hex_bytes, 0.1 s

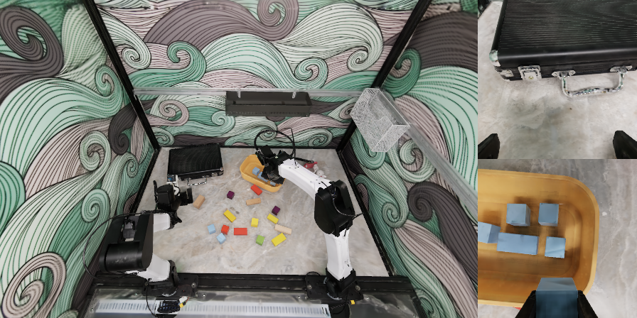R 172 768 552, 20 88 44, 90 0 -43, 29. L -282 809 497, -3 53 85, 100 -5 6, 93. Camera 886, 0 76 66, 100 0 0

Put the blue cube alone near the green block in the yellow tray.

8D37A58DE7CF80A852FFF800800800800800800000
